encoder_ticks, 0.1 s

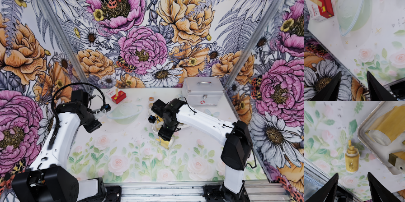R joints 46 113 99 -74 0 -13, 264 -31 130, 3 2 -100, 86 -51 2, 66. L joints 10 80 72 -62 0 60, 301 358 189, 34 6 -94, -72 -63 -30, 57. Camera -62 58 798, 65 -1 -76, -1 -100 0
2572,3336,3170,1212,2053,1895,66,2163,2955,2864,1343,2049,2733,57

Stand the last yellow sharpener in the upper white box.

2573,3348,3173,1200,2049,1892,66,2163,2955,2864,1343,2049,2733,57
